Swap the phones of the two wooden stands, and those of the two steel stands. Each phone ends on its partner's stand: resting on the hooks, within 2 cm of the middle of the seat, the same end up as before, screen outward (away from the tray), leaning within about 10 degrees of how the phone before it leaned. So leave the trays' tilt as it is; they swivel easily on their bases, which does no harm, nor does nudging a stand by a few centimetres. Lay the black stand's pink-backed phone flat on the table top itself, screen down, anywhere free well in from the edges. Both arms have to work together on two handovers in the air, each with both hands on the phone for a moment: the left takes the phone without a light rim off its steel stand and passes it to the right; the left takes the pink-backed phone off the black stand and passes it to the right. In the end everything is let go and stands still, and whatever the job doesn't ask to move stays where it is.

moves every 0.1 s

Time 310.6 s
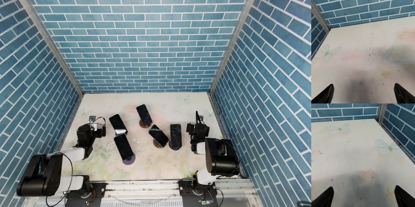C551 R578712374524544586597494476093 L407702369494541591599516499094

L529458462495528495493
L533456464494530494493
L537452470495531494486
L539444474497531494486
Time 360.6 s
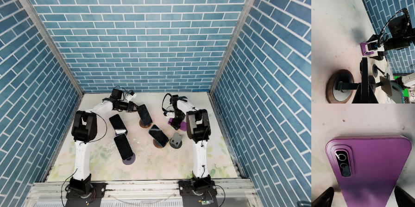C551 R547725380513599495549498587093 L479698397593536503534417455008

L500498500500500500494
L500498500500500500495
L500498500500500500495
R497487495497501500500 L498496502
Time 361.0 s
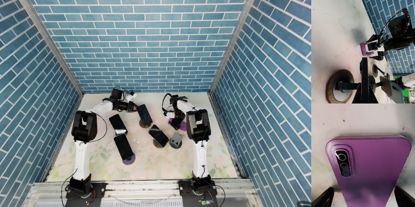C551 R547725380513599495549498587093 L479698397593536503534417455008

R494474491495501500500 L496494504502501499493
R487461492500501505500 L495493506
R480451498507502511500 L495491507
R480452500510502513500 L496491506
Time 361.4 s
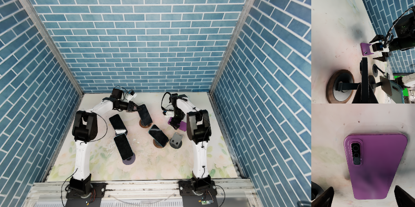C551 R546720378511599493549500587093 L479698397593537502534417455008

R477449496513502516500 L496488506503501499493
R474453490513502517500 L495486507503501498493
R474460488512502517500 L495485508503501498493
R471460488513502518500 L493482510503500498493
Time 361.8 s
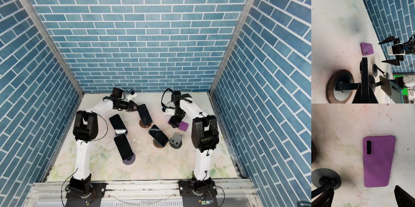C551 R540706374497600505552497586093 L479698398593537501534417456008

R470460487514502520500 L492479511503500498493
R472463488514501519500 L491479512503500499493
R468459484516502521500 L495470514504498499493
R464456481518502524500 L500463515505497499493
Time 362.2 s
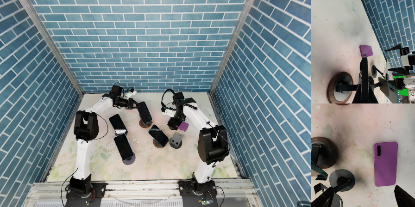C551 R534698366483597516554495584093 L479694401593538503535418455008

R459454474520503526500 L500455509510492498493
R456451474521504528500 L499449504515487497493
R456455478521504526500 L495453492514486498493
R459460483520505523500 L497448489516488497493
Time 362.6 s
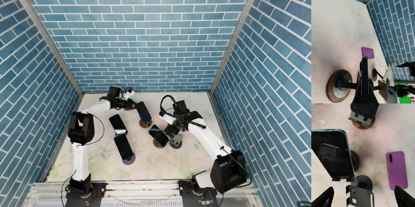C551 R524688352464588533557493582093 L477691398591540513542419460008

R465466488518505520500 L500449491517491496493
R473471496514505516500 L500458495515494496493
R479478501511503512500 L499467496511496497493
R482484503509501509500 L498472496509498498493
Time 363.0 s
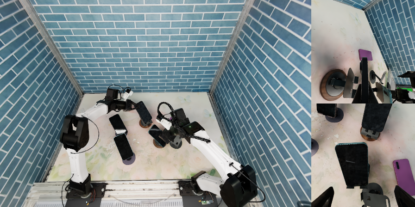C551 R517685346456580540559492580093 L477687394590539520544420459008

R484489501507500507500 L498473494508499498493
R486488501507499506500 L499470493508500498493
R488485503508499506500 L499469494508500498493
R488485504508499506500 L500469494508500498493
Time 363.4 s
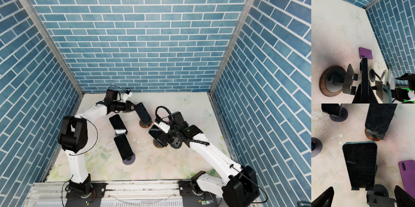C551 R515687343454580540558493581093 L476687392590540520544420460008

R489485504507499506500 L499472494508500498493
R488486504507499506500 L499474493507501498493
R488485504507499506500 L499475494507501498493
R489484505507499506500 L499474496507501498493
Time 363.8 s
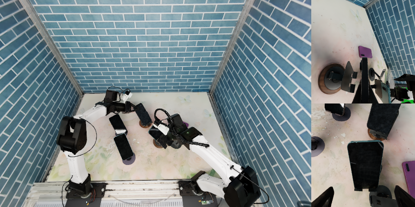C551 R513689341453579539557493582093 L476687390590540519545420460008

R491482507507500506500 L500473496507501498493
R492481509507500506500 L500473497508501497493
R493482509507500505500 L500473498508501497493
R493482508507500505500 L500473498508501497493
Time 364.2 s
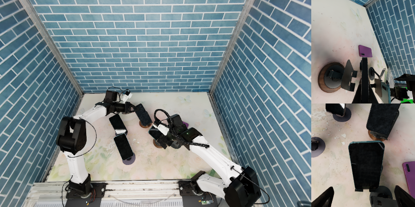C551 R513689341453579540557493582093 L476688389589540519545420461008

R493482508506500505500 L500472499508501497493
R493484507506500505500 L500474500508501497493
R495487506504500503500 L501482500506501498493
R496490505503500502500 L501492501503501499493
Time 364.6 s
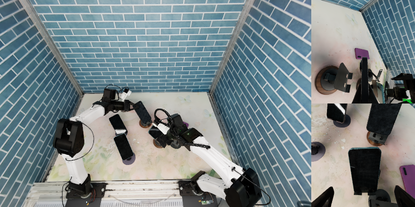C551 R512686342451576543558492581093 L475681389590538522543422456008

R497493503
R498493503
R499494502
R499496502
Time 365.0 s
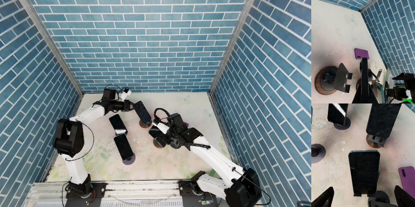C551 R511685343450574544558491581093 L476680389590537521543422455008

hold
hold
hold
L500501502
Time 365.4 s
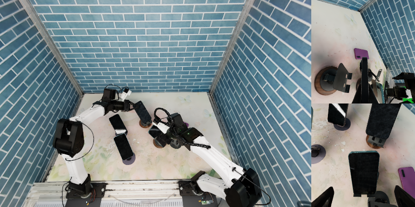C551 R511684343450574544558491581093 L476680389590537521543422454008

L500501502
L500502501
L500504500
L500505500
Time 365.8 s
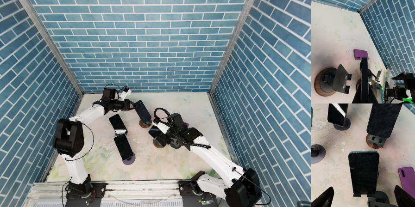C551 R511684343450574544558491581093 L476679389591537521542422454008

L500505500
L500505500
L500503500
hold
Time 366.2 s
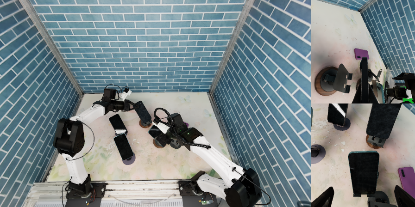C551 R511684343450574544558491581093 L476681389590537521543422455008

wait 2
R491504510502500502500
R481508521505501505500
R478516525505501504500
R481522523504501503500
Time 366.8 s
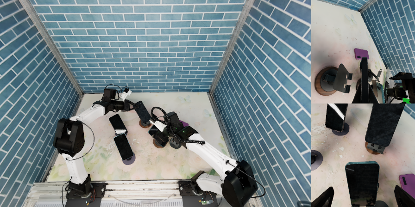C551 R506686348448572546558490581093 L476681389590537521543422455008

R487525516
R491527511500501500500
R493524506
R494522504499500499500
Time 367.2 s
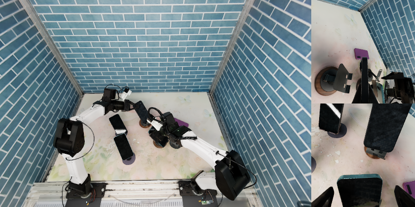C551 R502692352448571547558490581093 L476681389590537521543422455008

R497522500498499498500
R499523498496498498500
R501518496497499498500
R502514495498499498500
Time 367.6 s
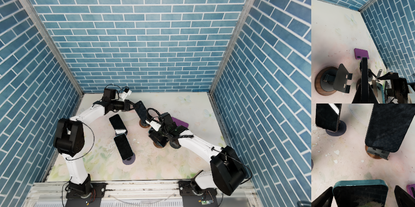C551 R501696353448573545558491581093 L476681389590537521543422455008

R502511495
R503511495
R503511495498499499493
R503511495498499499493
R503510495498499499486
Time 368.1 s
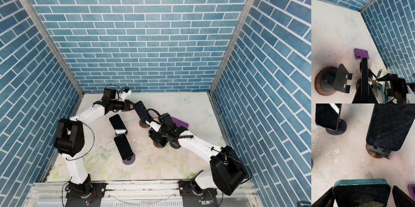C551 R501697353449573545558491581084 L476681389590537521543422455008

R502507497499499499486
R501503498500499500486
R500501499500499500486
R499500499500499500486
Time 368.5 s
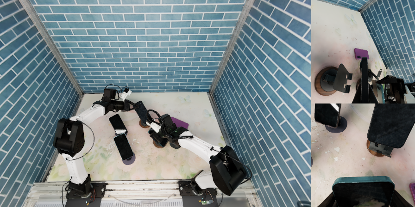C551 R501698352449574544557491581071 L476681389590537521543422455008

R499500499500499500493
R500500499500500500493
R498497501500500500493 L496497493502499500493
R495494502 L493494486503498499493
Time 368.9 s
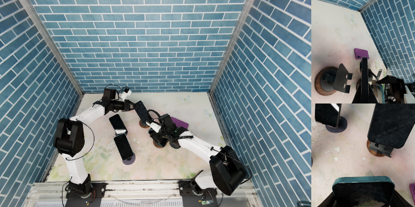C551 R501698352449574544557491581071 L476681388590537521543421455008

R493490504499501500490 L488492473503497500493
R491487505499502500490 L483484464504496500493
R492486506 L485477472507496500493
R494477506501504501490 L486478471506496500493
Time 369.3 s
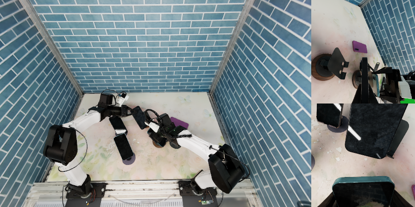C551 R500698352449575542556492582071 L473681378590538521544421458008

R496469507501505502490 L485487469503495501493
R496463508502505502490 L484496464499495502493
R498453514501510502490 L483495462499495502493
R500448517498515502490 L482493461500495502493
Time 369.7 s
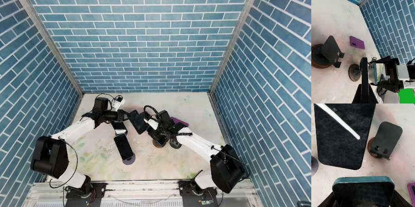C551 R499691353451576543560494580071 L469677366589538524545421458008

R501448518497517502490 L483495463500495502493
R500460523495518501490 L483496463500495502493
R501474525492519500490 L482498462500495502493
R501483524492518499490 L483500464499496502493
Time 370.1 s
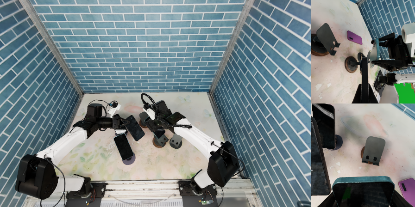C551 R497680361456577546571498571071 L465674353589538526546422458008

R500485526493518499490 L483500465500497502493
R500485526494517500490 L485500469500497502493
R499485526496516500490 L485503472500497502493
R501486523497514501490 L487504475500498502493
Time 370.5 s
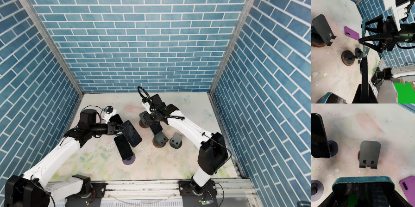C551 R494680368462581544578503562071 L462671343589538527546422457008

R504487517499511500490 L490506484500498502493
R503488515500508500490 L492506488
R501488515500506500490 L493505491501499502493
R499489515501505501490 L493504491
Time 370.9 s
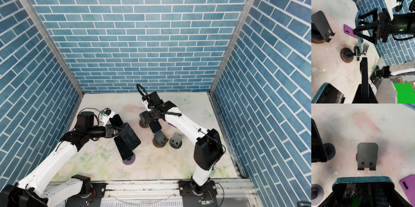C551 R493680371465583543581504558071 L461670339588538527546423457008

R499489515501505501490 L493503492503498501493
R499489514501504501490 L493504492502498501493
R498487515502504501490 L494504493502498500493
R498487515502504501490 L494503494
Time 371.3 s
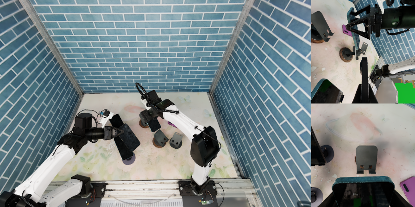C551 R492682374466584542582505557071 L461669337589537528546424455008

R500487512502504501490 L494504496
R502487509502504501490 L495505498
R503486507502504501490 L495506499
R503485507503504501490 L496507499
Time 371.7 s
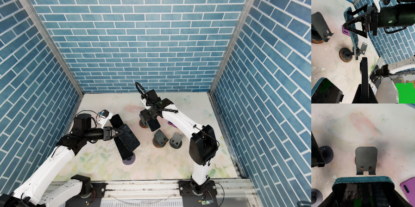C551 R492682374466585542582505557071 L460668336589536529546424454008

R502485507503503501490 L496507499
R502485507503503501490 L496506499
R502487506503503501490 L496505499
R502493504 L498502500
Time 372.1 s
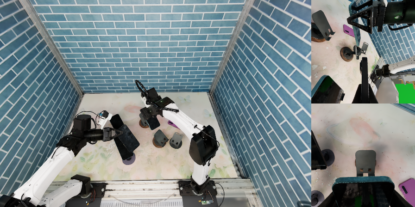C551 R492679376465583544583505556071 L459669336588537529547424455008

R502498501
hold
hold
R500498501
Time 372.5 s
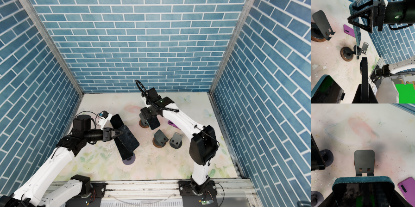C551 R492679376467583544584505554071 L459670336588537530547424456008

R500498501
R500498500
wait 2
R494502512
R487504524
R481506535500500501490
R478511538
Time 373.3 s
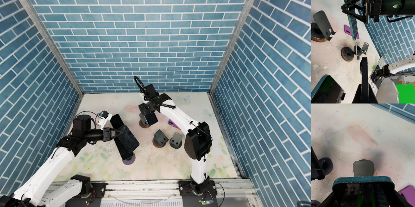C551 R488678385466582546584505553071 L459670336588537530547424456008

R483512528498500500490
R482510527500500501490
R482510527501500501490
R480508530502500502490
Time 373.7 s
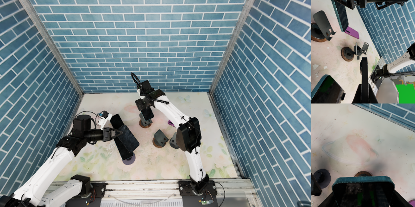C551 R482680395465580548585505553071 L459670336588537530547424456008

R479519529502499502490
R479528525502499501490
R484525516
R486524512
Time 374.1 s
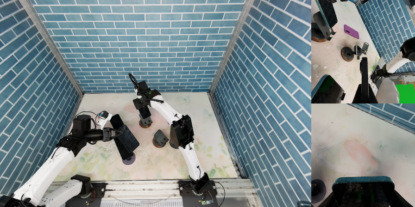C551 R477688402466581548585505553071 L459670336588537530547424456008

R487521508502499502490
R490518504503499503490
R494524499
R499526493
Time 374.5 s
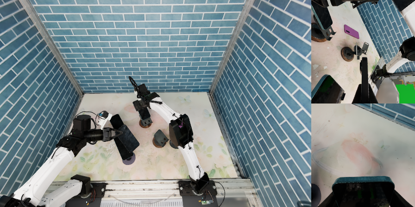C551 R476693404465580549585505553071 L459670336588537530547424456008

R500514491500499501490
R500501492502499502490
R500493493503499503490
R501491492503499503490
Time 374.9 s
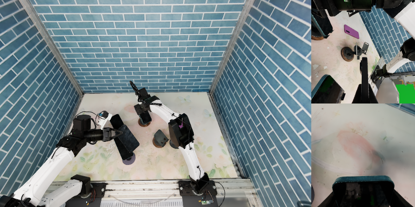C551 R478701401467582546585505553071 L459670336588537530547424456008

R500490493503499503490
R500492492502499502490
R501494491
R503496489500499501490
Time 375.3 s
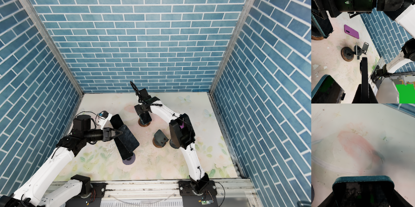C551 R478701400466581547585505553071 L459670336588537530547424456008

R503498489
R502498490
R501498491
R501497491
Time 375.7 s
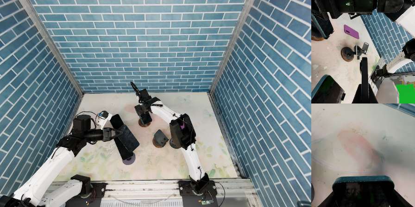C551 R479701400466581548585505553071 L459670336588537530547424455008

R501497491
R501497493
R500497496
R499497498
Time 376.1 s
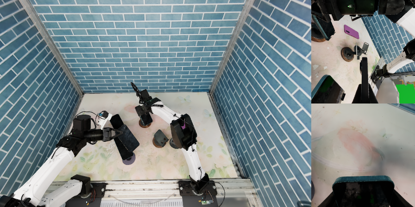C551 R480701398466582547585505553071 L459670336588537530547424455008

R499497498
R499497499
R499498499
R499498500
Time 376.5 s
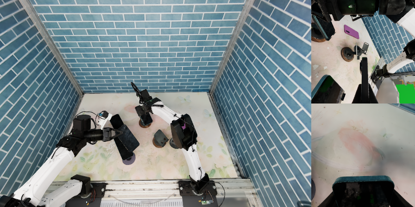C551 R480701398466582547585505553071 L459670336588537530547424455008

hold
hold
R500499500500500500524
R500499500500500499524
R500499500500500499516
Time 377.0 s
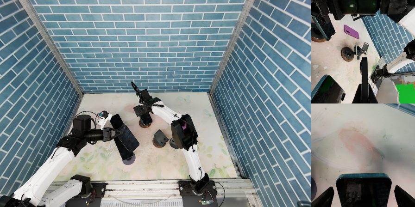C551 R480699398465581547585505553093 L459670336588537530547424455008

R500502500
R500504500
R500504501
R504497495498500498500 L509497507502495500493
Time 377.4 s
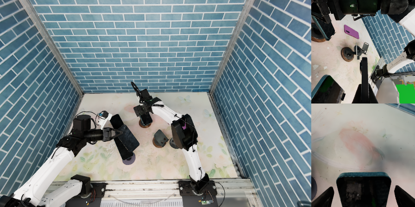C551 R480699398466581547585505553093 L459670336588537531547424455008

R509491489498500498500 L517494513503490499493
R513478491502501499500 L529493511503489498493
R517464495508502500500 L535491509503488497493
R518462498511502500500 L533490509503488496493
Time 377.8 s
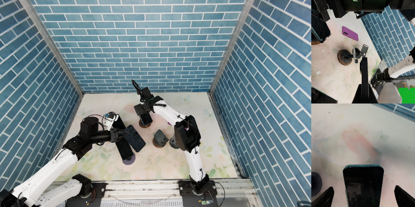C551 R481693395465581548585505553093 L468670336587537533549425455008

R524468499512502500500 L534491508503488496493
R528475501513502499500 L535493508502488496493
R531481502513502499500 L536494507502489496493
R534481504514502500500 L537494506502490496493
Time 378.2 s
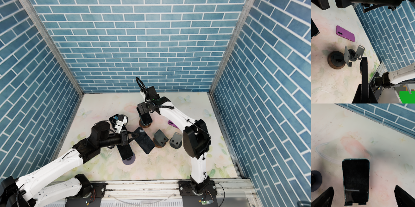C551 R488682393465574557585500552093 L481671333586536536550425456008

R534479503515502501500 L538492506503490496493
R533480502515502501500 L538489505504490495493
R531481501513501501500 L539483505504491494493
R528484502511500501500 L538476507505492493493
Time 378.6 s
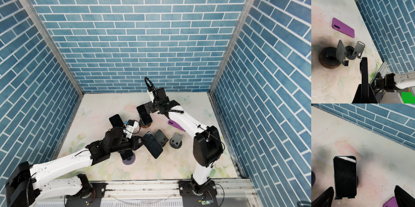C551 R500674391465566567587495550093 L494677329584541537554427458008

R525488501509500501500 L535471508506492492493
R520493501507500501500 L531470508506493491493
R511498501505499500500 L521471509505494491493
R509501501503499500500 L517475508504495493493
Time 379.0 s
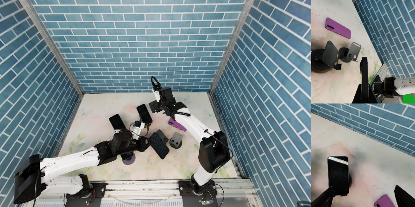C551 R507670390466561572587492548093 L502677328583540539555428458008

R509503500 L516476507503496494493
R511504499501501500500 L518477504503498494493
R510503500 L517479503503499494493
R509504500 L515480503503499495493
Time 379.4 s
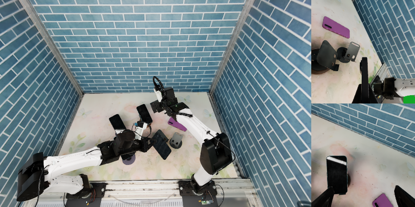C551 R509669390466560572588492548093 L505678327583541538555428457008

R509506500500502500500 L515480503503499495493
R510507499 L515478503503499494493
R509506499 L515479503503499495493
R508507500 L512479504503498495493
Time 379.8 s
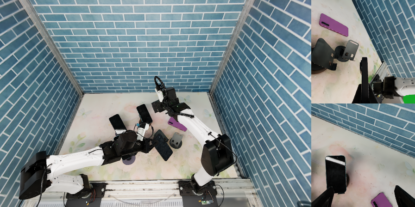C551 R511668390467559573588492546093 L507678326584541536554428456008

R507508500 L510478505503498494493
R505510500 L508478506503497494493
R504511500 L507479507503497494493
R504510500 L507479507503497494493
R503511500 L507479507503497494493
